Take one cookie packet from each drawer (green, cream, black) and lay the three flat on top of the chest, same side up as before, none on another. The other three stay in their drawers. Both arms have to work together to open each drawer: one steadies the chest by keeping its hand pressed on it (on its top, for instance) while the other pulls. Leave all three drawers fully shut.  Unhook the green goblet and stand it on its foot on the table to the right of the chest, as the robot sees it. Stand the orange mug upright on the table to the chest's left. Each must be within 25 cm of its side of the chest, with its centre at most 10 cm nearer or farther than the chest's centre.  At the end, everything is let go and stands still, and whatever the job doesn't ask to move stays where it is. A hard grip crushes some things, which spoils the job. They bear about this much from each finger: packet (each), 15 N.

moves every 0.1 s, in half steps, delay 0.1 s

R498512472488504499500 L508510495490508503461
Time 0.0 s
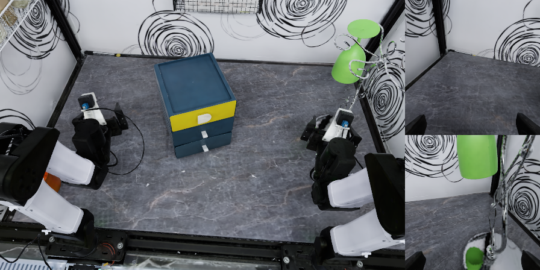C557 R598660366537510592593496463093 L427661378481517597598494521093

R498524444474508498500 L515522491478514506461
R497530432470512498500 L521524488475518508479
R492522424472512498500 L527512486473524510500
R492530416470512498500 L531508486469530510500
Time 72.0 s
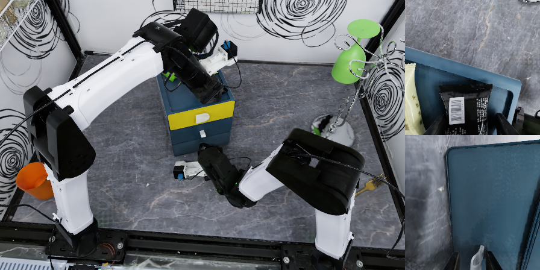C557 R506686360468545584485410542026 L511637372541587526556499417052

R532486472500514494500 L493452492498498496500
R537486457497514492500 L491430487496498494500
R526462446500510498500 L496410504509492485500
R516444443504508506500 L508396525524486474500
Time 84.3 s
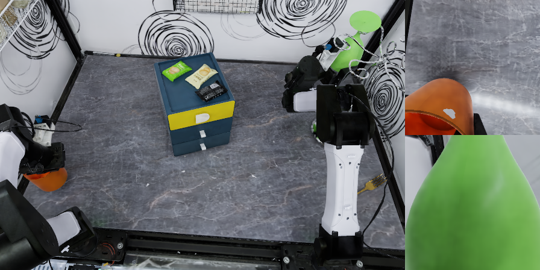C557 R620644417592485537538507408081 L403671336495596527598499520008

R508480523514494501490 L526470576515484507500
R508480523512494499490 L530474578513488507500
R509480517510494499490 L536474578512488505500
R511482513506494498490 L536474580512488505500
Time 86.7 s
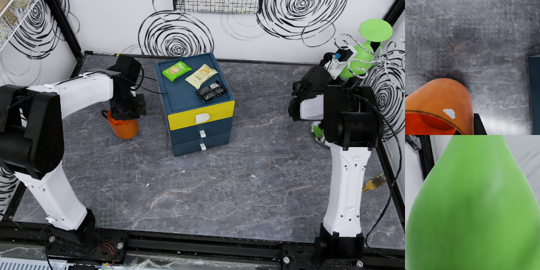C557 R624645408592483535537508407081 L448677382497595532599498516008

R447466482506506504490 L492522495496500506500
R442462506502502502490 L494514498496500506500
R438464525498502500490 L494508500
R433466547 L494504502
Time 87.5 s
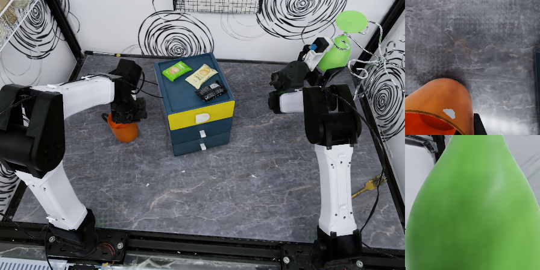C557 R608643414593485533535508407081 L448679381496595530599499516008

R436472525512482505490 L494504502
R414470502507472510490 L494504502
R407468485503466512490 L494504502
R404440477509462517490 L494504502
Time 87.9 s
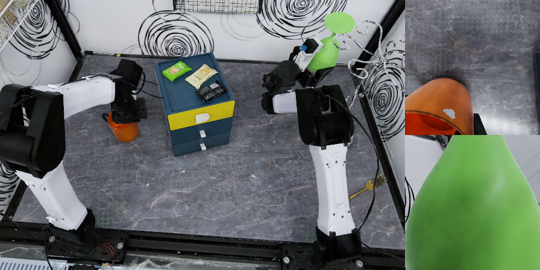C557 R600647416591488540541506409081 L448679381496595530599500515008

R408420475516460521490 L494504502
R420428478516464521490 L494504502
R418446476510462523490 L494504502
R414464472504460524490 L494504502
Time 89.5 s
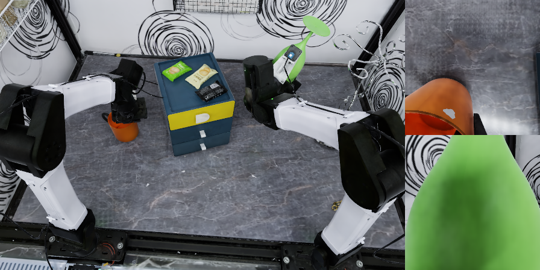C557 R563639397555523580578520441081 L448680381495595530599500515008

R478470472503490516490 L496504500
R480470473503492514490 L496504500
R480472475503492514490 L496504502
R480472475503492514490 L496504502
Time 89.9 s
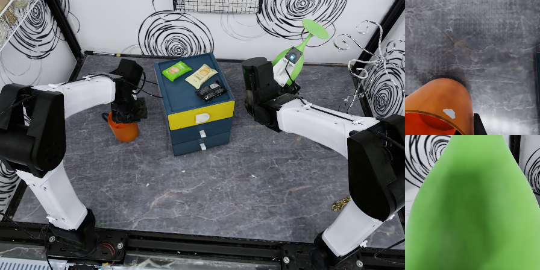C557 R560640394551528582579522443081 L448680381495595530599500515008

R484468479505494512490 L494504502
R489466483507496510490 L494504500
R491468487509498507490 L496504500
R491466491511498507490 L498504500
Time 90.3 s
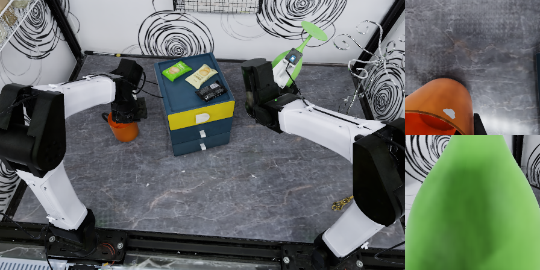C557 R559640392548532582580523445081 L448680381495595530599500515008

R491466491511500507490 L496504500
R491462491511500507490 L496504500
R493466492510500505490 L496504500
R498474496508500503490 L496504500
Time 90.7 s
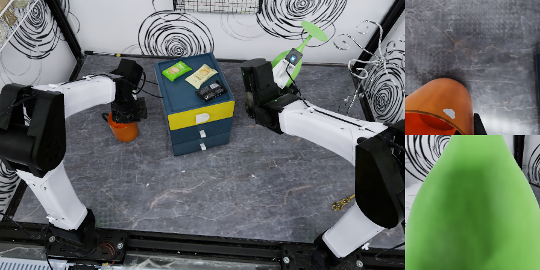C557 R558639391546531583580525446081 L448680381495595530599500515008

R502486500 L496504500
R502496502 L496504500
L496504500
L496502500
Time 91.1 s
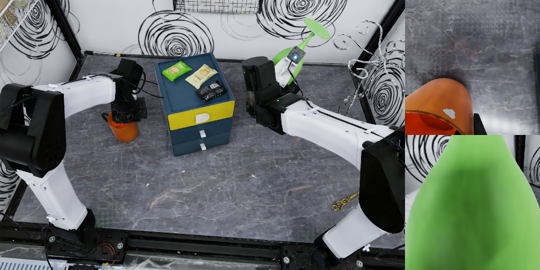C557 R558636391546530584580528447081 L448680381495595530599500515008

L496504500
L496504500
L496504500
L496504500
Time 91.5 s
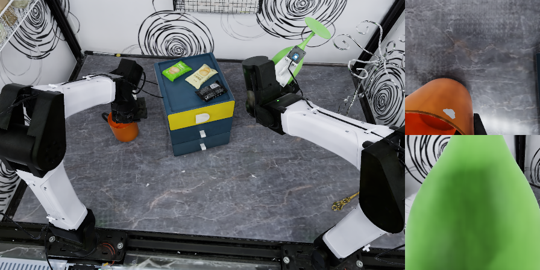C557 R558636391546529584580529447081 L448680381495595530599500515008

R502504500 L496504500
R500504500 L496504500
R500504500 L496504500
L496504500
L496504500
L496504500
L496504500
L496504500
L496502500
L496504500
R486508473489492509490 L496502500500500502528
R472514448481484519490 L498502498500500502528
R472510448482484521490 L500500498500500500518
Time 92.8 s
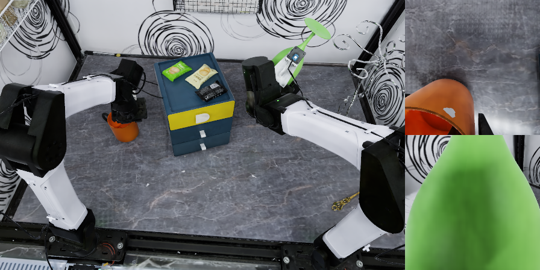C557 R557637390545531584580527446081 L447680381494595530599502515026

R467506434480482530490 L499496488496500498500
R466514426474480534490 L496498478492500499500
R469518438476484528490 L498498476492500499500
R469524430470484530490 L500470472490500499500
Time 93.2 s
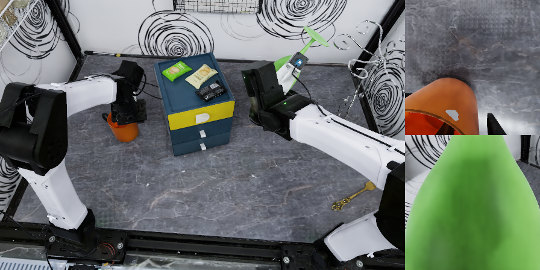C557 R553637381534543584581531451081 L446681380492596528599504515035

R470530422464486533490 L500444470490500499500
R467530412459486539490 L500414476492498497500
R467522406457488543490 L503392486
R469518408457492545490 L505378484504498494500
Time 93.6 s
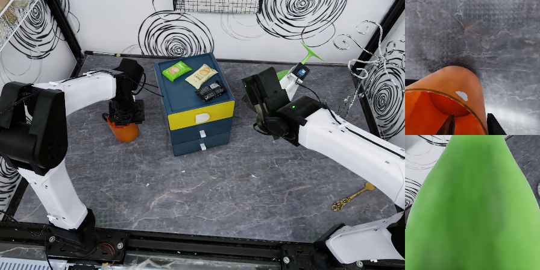C557 R549642370523560577580534451081 L445678377490597521599507515035

R469516412455494545490 L504378476504498494500
R472514418455498543490 L509380485509500491500
R472512424455500541490 L516382501517500491500
R479506439464502535490 L518402505517500491500
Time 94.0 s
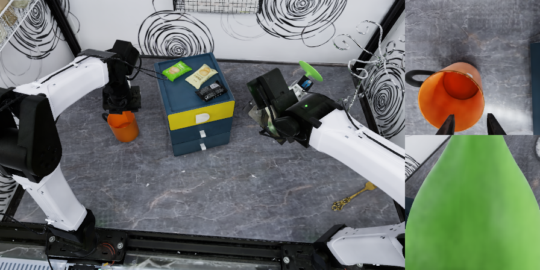C557 R545645358508577563575537445081 L446663378490597523599506515035

R482504443464506535490 L514428499513500491500
R484502443463510537490 L509450491509500491500
R486498447459514541490 L505460490507498491500
R486500449457516541490 L507460491507498491500
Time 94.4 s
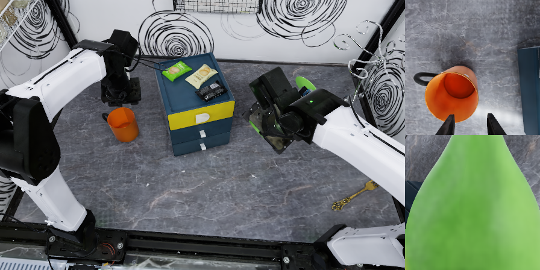C557 R542648350498587549569537437081 L447658379491596527599505514035

R484502453455518541490 L507460491507498491500
R483502455453518544490 L508460493507498491500
R481504463453520544490 L508464495509498491500
R482502467453520544490 L508474499508500493500
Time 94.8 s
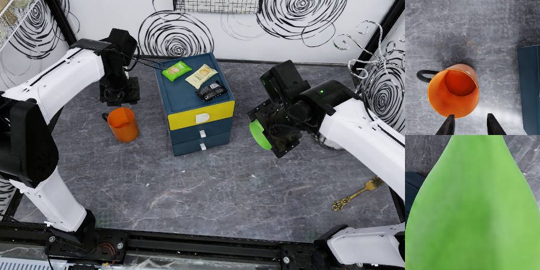C557 R542648345485593533556535425081 L447655378492596528599504515035

R478500472455522545490 L508490499
R478496476457522547490 L506502500
R477492482460522549490 L506506500
R477490486462522549490 L502506500
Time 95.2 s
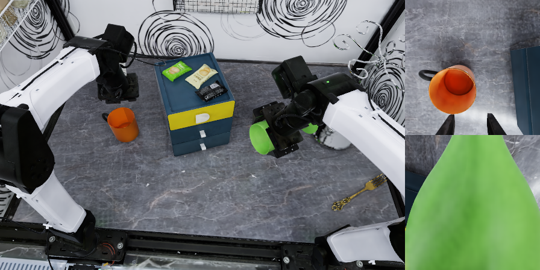C557 R541650343471594518541529414081 L447652378494595531599501515035

R477488492462522551490 L502506502
R475486494464520553490 L500506502
R476484498464520555490 L500506502
R476484498466518557490 L500506502
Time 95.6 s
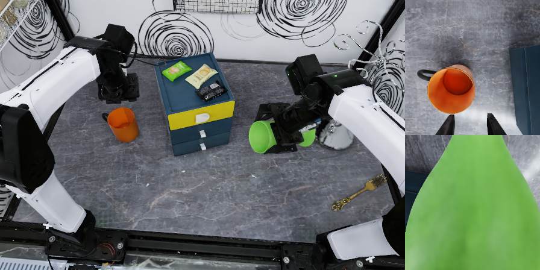C557 R540650345452587509523522405081 L448652378494595531599501515035

R476484500466518559490 L500504502
R476484502468516560490 L500504502
R474484506471516562490 L500504502
R475482510473514564490 L500504502
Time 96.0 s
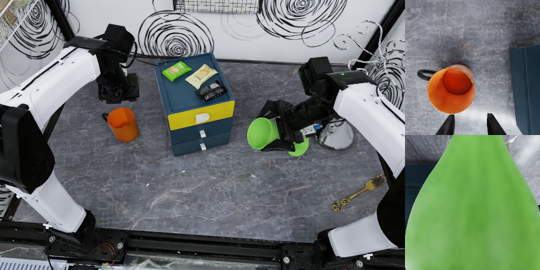C557 R539649347436577505511515402081 L448652378494595531599501515035

R475478514477512568490 L500504502
R477474516479510570490
R479470518481508572490
R480466522483506571490
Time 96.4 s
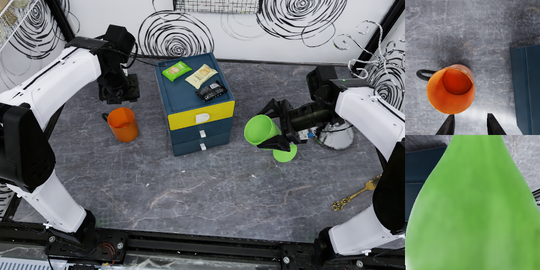C557 R538649351417556505500508400081 L448653378494595530599501515035

R482464523487502573490
R484462523489500575490
R488460523491498575490
R492458523491496575490
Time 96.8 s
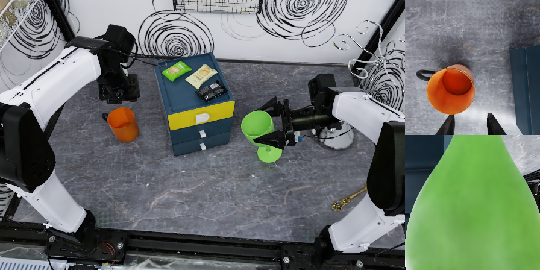C557 R537649355407535505497505400081 L448653378494595530599501515035

R497470540494496561490
R500486556495496544490
R504490554496498530490
R504486556498498524490
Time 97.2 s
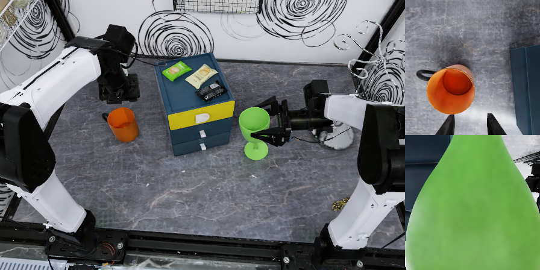C557 R536651361401517503497502400081 L448653378494595530599501515035

R506484548498498522490
R505488544495500520490
R506488528493500519490
R505488520493500519490
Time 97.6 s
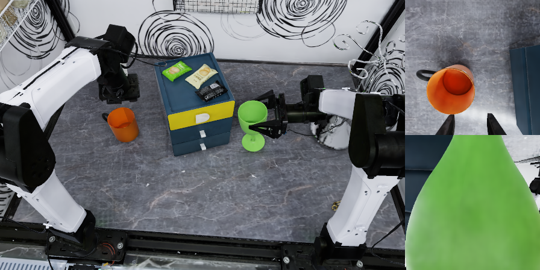C557 R536654369401514504497504400081 L448653378494595530599501515035

R505494518493500517490
R505498518491498517490
R505502518491498515490
R505502514491500511490
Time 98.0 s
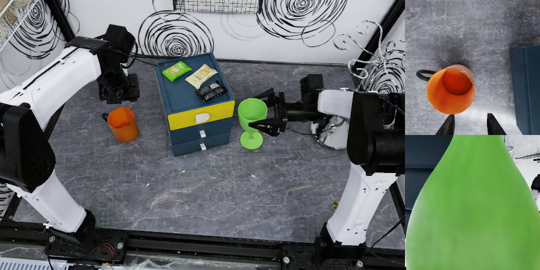C557 R536653371401510504497504400081 L448653378494595530599501515035

R505508508493500509490
R506514506492500507490
R506522504490500507490
R506520502490500507490
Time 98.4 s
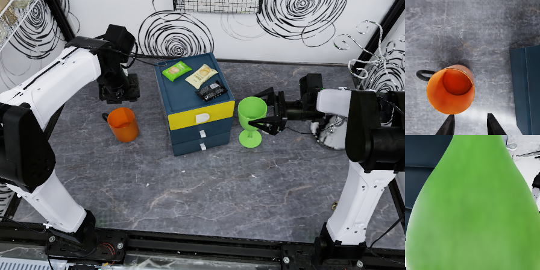C557 R536653372400508503497504400081 L448653378494595530599501515035

R504520502490500505490
R504520502492500503490
R504520502492500501490
R504520502492502501490
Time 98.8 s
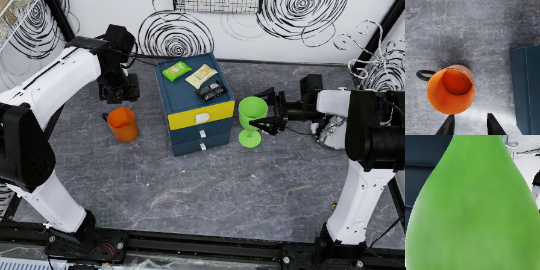C557 R537653373400506503497504400081 L448653378494595530599501515035

R504520502492502501490
R502518500492502499490
R502518500492502499490
R502518498490500499490
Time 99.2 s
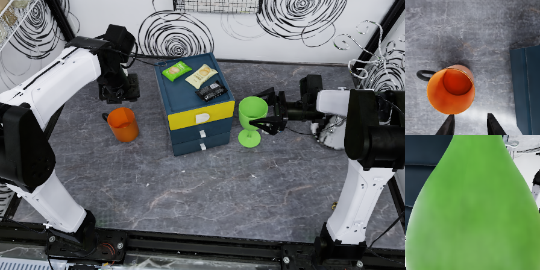C557 R537654373400505503497504400081 L448653378494595530599501515035

R502516496492500499490
R502516496492500499490
R502516498494502496490
R500516498494502496490
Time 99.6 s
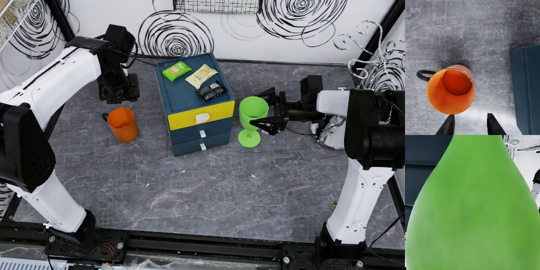C557 R537654373400504503497503400081 L448653378494595530599501515035

R500516498494502496490
R500516498494502496490
R500516498494502496514
R500516498494502494513
